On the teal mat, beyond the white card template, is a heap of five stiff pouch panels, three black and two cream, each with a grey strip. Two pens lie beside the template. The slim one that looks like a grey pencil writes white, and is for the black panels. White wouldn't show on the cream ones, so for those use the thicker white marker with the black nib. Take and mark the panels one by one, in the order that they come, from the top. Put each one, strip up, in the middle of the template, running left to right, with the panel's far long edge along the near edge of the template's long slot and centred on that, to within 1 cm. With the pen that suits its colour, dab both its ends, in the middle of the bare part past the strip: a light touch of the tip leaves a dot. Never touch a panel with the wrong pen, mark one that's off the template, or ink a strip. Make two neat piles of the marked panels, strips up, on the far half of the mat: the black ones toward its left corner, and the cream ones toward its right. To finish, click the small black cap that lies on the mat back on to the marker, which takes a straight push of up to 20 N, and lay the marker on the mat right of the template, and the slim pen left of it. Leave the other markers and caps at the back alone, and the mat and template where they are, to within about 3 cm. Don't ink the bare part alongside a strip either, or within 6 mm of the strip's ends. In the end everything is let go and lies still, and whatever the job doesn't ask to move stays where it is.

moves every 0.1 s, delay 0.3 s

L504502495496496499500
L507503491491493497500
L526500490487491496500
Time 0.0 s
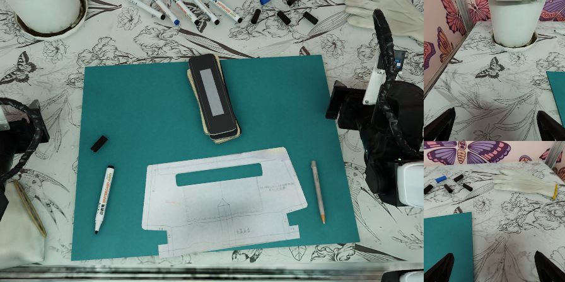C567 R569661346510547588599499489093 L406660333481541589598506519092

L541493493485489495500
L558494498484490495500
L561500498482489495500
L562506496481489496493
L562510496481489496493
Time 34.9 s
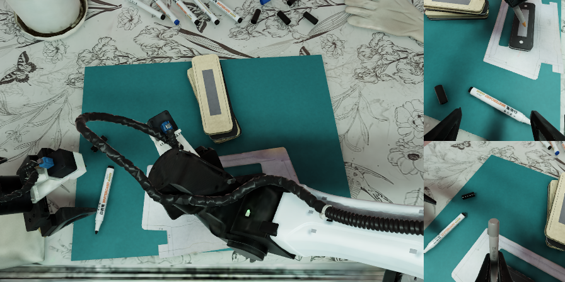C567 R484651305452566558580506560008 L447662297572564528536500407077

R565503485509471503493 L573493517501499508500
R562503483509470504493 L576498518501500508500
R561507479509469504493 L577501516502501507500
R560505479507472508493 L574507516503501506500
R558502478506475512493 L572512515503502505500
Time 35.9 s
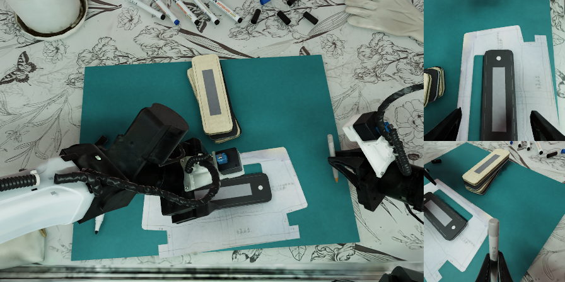C567 R553658309435557550565510575008 L501664299564576513515504401077

R503485500511493502493 L505502507
R489485495508494504493 L505501506
R491486497506497505493 L505501506
R493487499505498505493 L505501505
R494487499504499505493 L505501505
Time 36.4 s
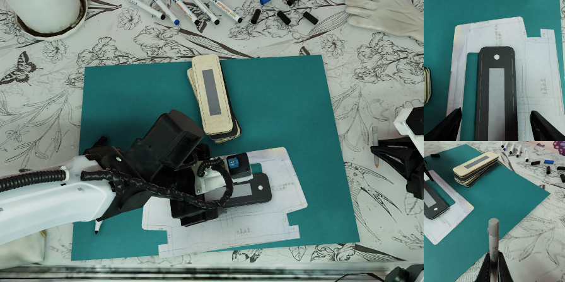C567 R569657313431552551559500581008 L503669299561579512516502401077

R495489499503500504493 L505501504
R497491500502500503493 L503501503
R499493501 L502500502
R500497501
hold
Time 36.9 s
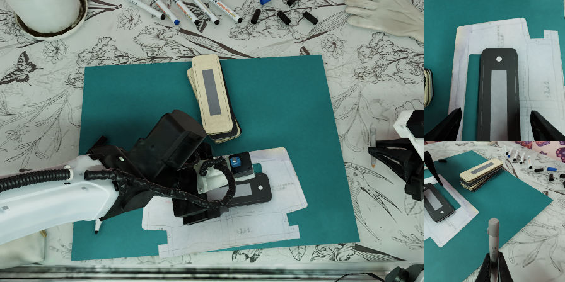C567 R567655312428548550557500582008 L503669300561578513517503402077

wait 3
L498506498498501501500
L497512496497501502500
L496516495496501503500
L496517495496501503500
L497513495497501502500
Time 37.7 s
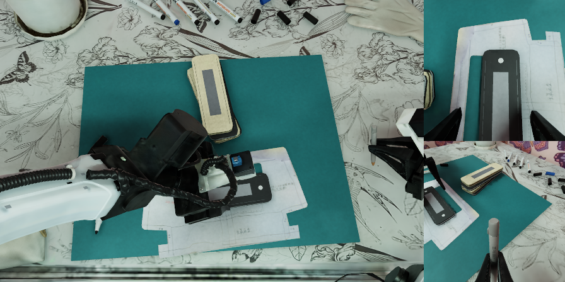C567 R567653313427546551557499582008 L504670300561578513517503402077

L497509496
L498504497
L498503497
L497503496
L497503496
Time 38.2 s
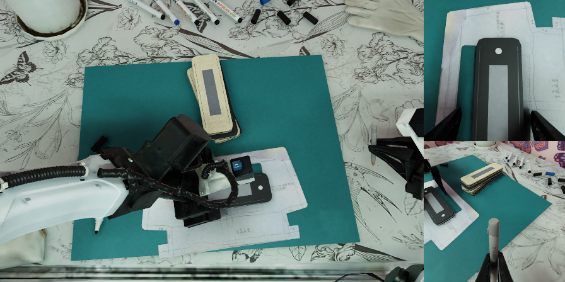C567 R567653313427546551557499582008 L503675299558581511517501401077

L497504496
L497504496
L497504496
L497504496
L497504496
L498503496
L499501497
hold
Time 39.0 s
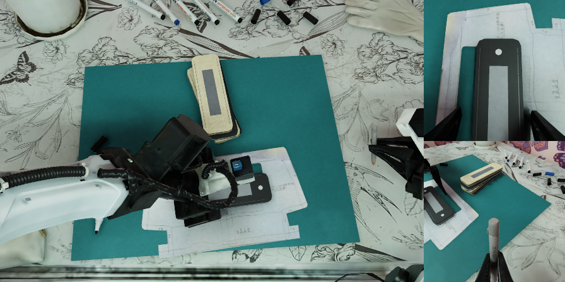C567 R567653313428546551557499582008 L503675299558581511517501401077

hold
hold
hold
L500499500500500501470
L500499500500500501470
L500499501500500501484
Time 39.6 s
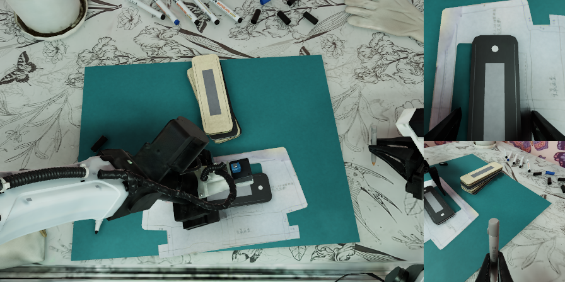C567 R567653313428547551557499582008 L503676298558581509516500401077

L499499501500500501493
L499499501500500501493
L500499501500500501493
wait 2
L501488502502500498490
L502475502504501495490
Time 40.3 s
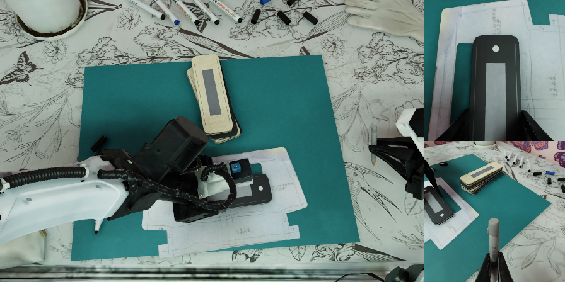C567 R567653313428547551557499582008 L503676298558581509516500401055

L496465506505503495490
L491456511506505494490
L480453525505507495490
L471454539503507496490
L464465550502507498490
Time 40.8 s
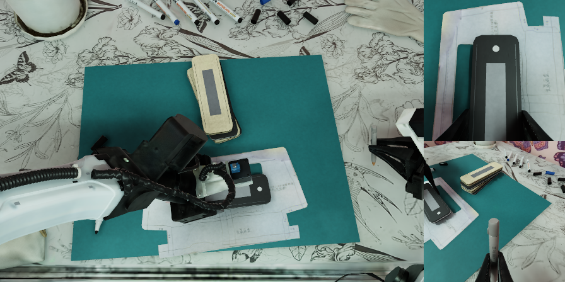C567 R567653313428547551557499582008 L501672298558581509514501401055

L460477552501508499490
L458489552500509500490
L456500552499509500490
L455503551499509500490
L456501552499509499490
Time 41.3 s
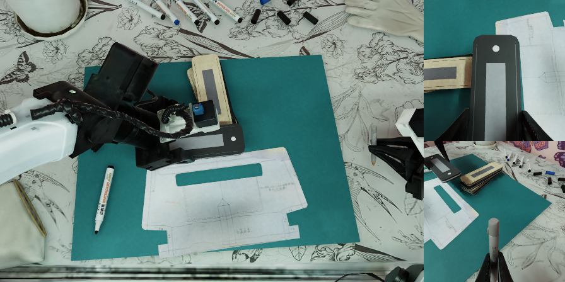C567 R567653313428547551557499582008 L487658318559580512512506401055

L458501555500508498490
L459504556501507497490
L464513549500505497490
L469520543499504497490
L482526526497503497490
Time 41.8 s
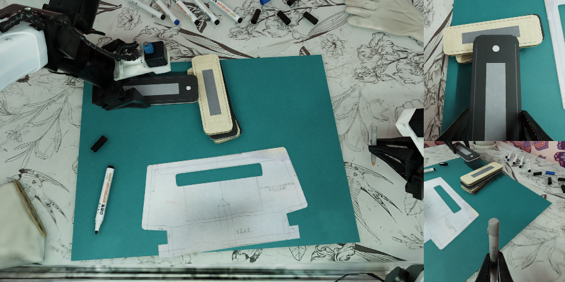C567 R567653313428547551557499582008 L467659345557581511508507401055

L492527513495502497490
L499526499494501497490
L503523496494501497490
L503517497495500497490
L503514498496500497490
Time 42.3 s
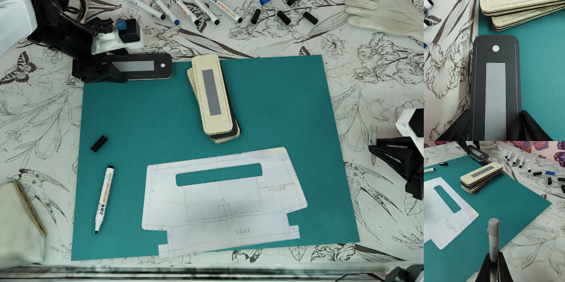C567 R567653313428547551557499582008 L455669361557582509507507400055

L503508499497500496490
L504503500498500496490
L504499501499500496490
L503499501499500496490
L503499500499500496490
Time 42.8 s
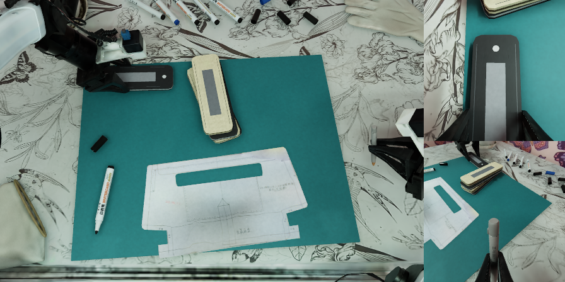C567 R567653313428547551557499582008 L455675359556583505506501400055

L503500500499500496490
L502500500499500497490
hold
hold
hold
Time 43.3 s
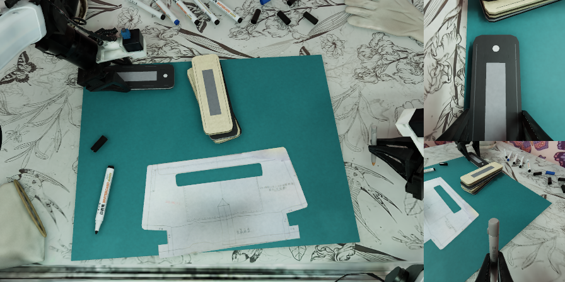C567 R567653313428547551557499582008 L456675359558581504506501400055

hold
hold
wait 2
L500500500500500500524
L500500500500500500524
L500500500500500500516
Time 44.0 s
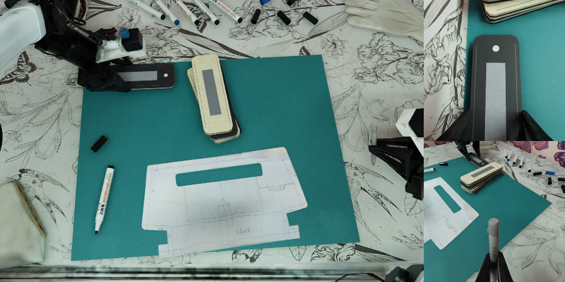C567 R567653313428547551557499582008 L456675360559580504506500400055

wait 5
L500482507505498500500
L501463514510496499500
L505445521514486497500
L510428526516476496500
L520425520513463493500
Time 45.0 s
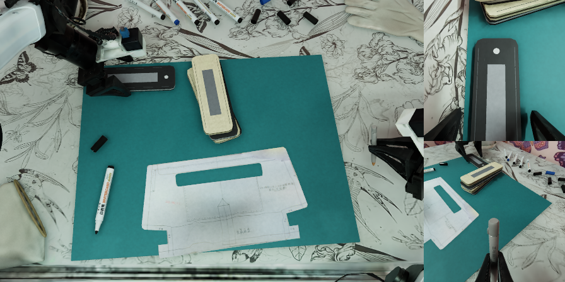C567 R567653313428547551557499582008 L456675360560580504506501400078

L527433516509453491500
L535456505502447490500
L535472502499444490500
L530486500498442490500
L524492499498440491500
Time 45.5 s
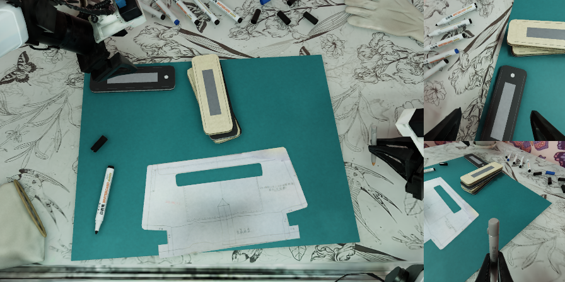C567 R567653313428547551557499582008 L461655361558576531539508408078

L520496498498439493500
L519498496499439495500
L517501493500439497500
L514508489499439500500
L518507489500443501500
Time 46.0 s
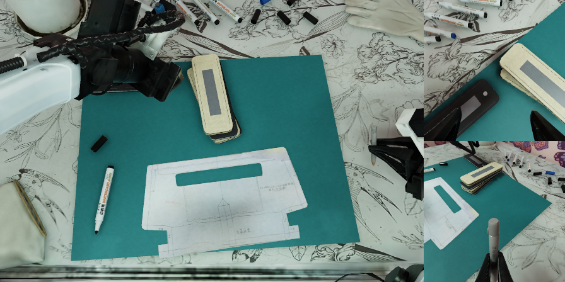C567 R567653313428547551557499582008 L477658353536579549583496445078

L521505489501446502500
L522501491503458502500
L521500495504469502500
L509502500505481502500
L501504504505489503500
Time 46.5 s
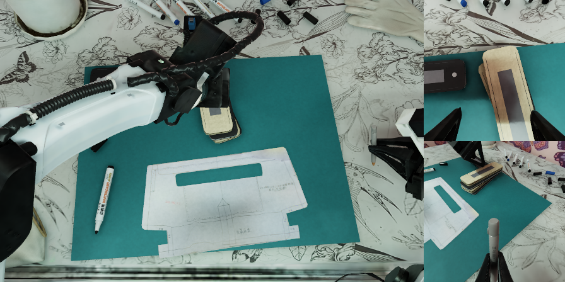C567 R567653313428547551557499582008 L494662346506583556600494500078

L493502506506493504500
L494497507506495503500
L495494507507495503500
L495494507507495503500
L495494507507495503500
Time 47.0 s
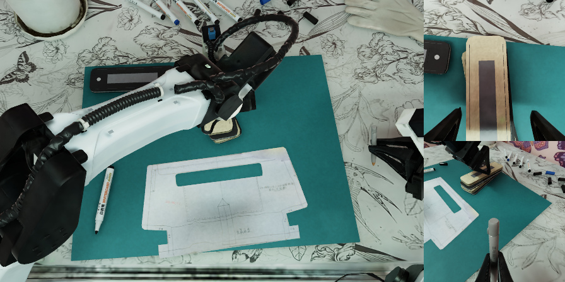C567 R567653313428547551557499582008 L501665344498583555599493514078

L495494507507496502500
L496495506506497502500
L497496505505497501500
L498498503503498501500
L498499502
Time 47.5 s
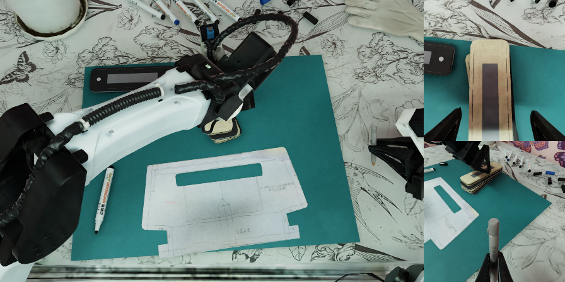C567 R567653313428547551557499582008 L500664345495582557598494516078

hold
hold
L500501499
L500502498
L500502498
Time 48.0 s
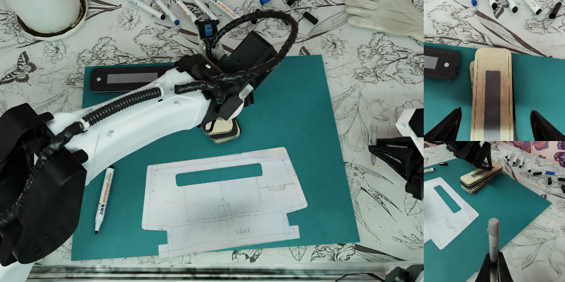C567 R567653313428547551557499582008 L499663347493580560598495519078

L500501498
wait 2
L500507498498501501500
L500512496497501502500
L500516496497501503500
L499521496496501503500
L499519496496501503500
L499515497497500503500
L500509497
L500506498
L501503498
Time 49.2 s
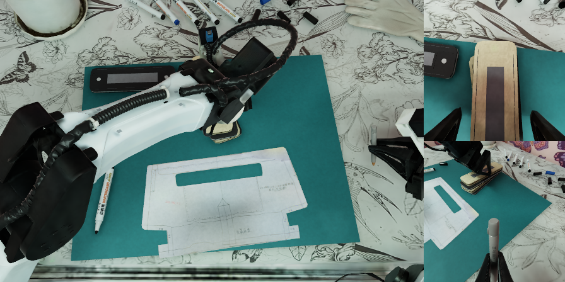C567 R567653313428547551557499582008 L498667346491581558598498519078

L501503498
L501503498
L501503498
L501502499
hold
L502498500
L503496501
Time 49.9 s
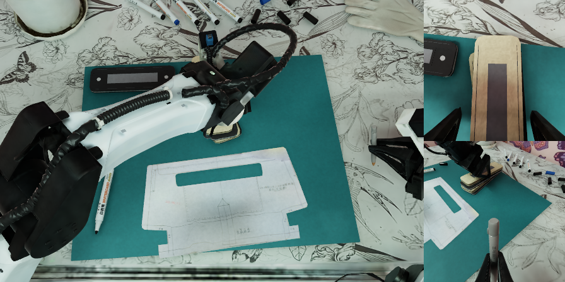C567 R567653313428547551557499582008 L498670345489582557598499519078

L502496501
L502497501
hold
hold
L500499500500501499470
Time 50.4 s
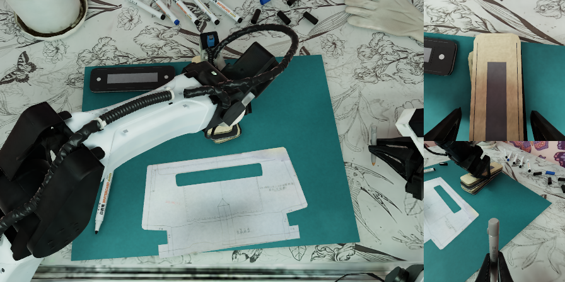C567 R567653313428547551557499582008 L498670345489582557598500519078

L500499500500501499470
L500499500500501499484
L500499500500500499493
L500499500500500499493
L500499500500500499493
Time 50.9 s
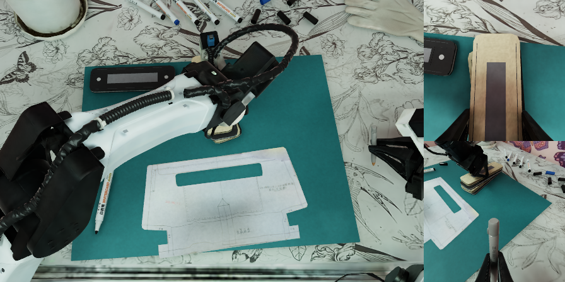C567 R567653313428547551557499582008 L498670345489582557598500519055

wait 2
L504478503504502496490
L509457507508503492490
L515442504511512489490
L521430502515520488490
L521439487515533492490
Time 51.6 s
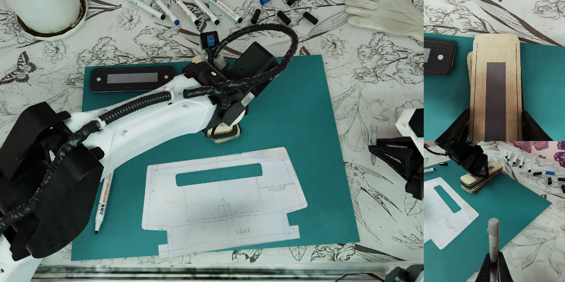C567 R567653313428547551557499582008 L499669345491582557598499518055

L522454476516543496490
L520475464513550501490
L519486459512553503490
L519489458512554502490
L518489456512554501490
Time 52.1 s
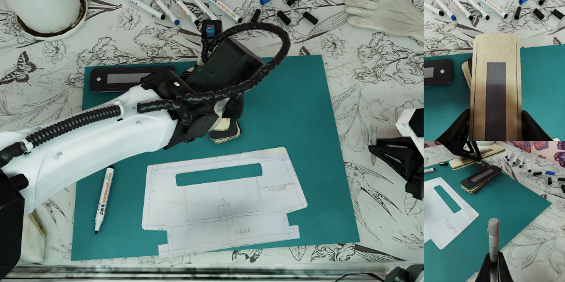C567 R567653313428547551557499582008 L500654339515575564599491487055

L517488456512554500490
L517488456511554499490
L515490456511553499490
L512492456510552498490
L509498459508545498490
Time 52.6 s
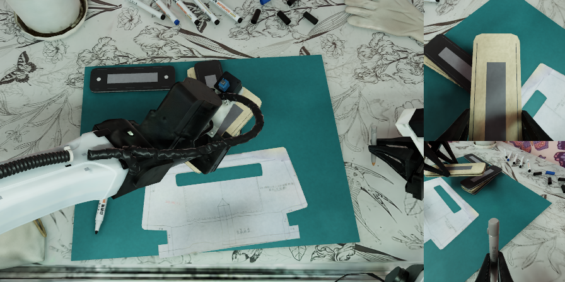C567 R567653313428547551557499582008 L501658320545576547572500431055

L507502461506539498490
L504516468501527501490
L501527474497517503490
L500531483495509504490
L500534487493505505490
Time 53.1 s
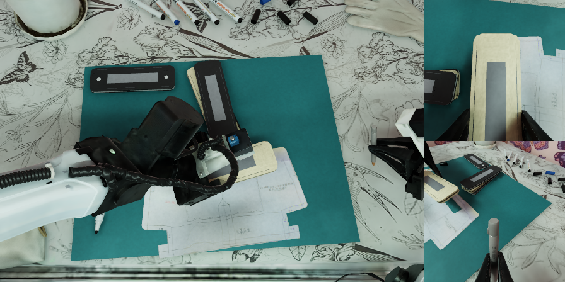C567 R567653313428547551557499582008 L503662304561576521526506404055

L502526491494504504490
L504515494496503501490
L506506496498503499490
L507502497499503498490
L507501497499503498490
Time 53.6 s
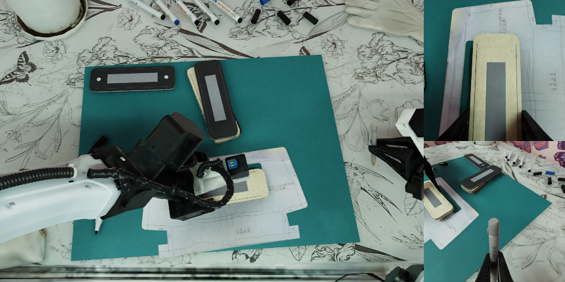C567 R567653313428547551557499582008 L500674299556582512519501402055

L507501497499503498490
L507501497499503498490
L507501498499503498490
L506500498499502498490
L505498500
L504496501
L504497501
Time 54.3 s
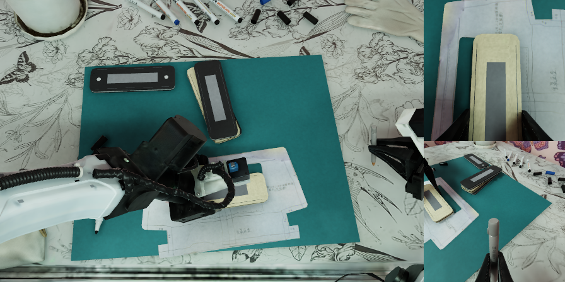C567 R567653313428547551557499582008 L501675298556582510517500401055

L503497502
L502498502
L501498502
hold
hold
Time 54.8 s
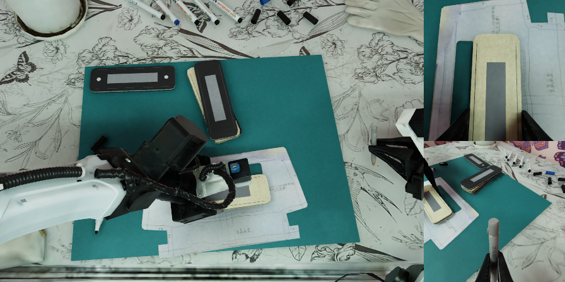C567 R567653313428547551557499582008 L502675298557582509516499401055

hold
L500500501500500500524
L500500501500500500524
L499500500500500500516
L498501499
L498502499
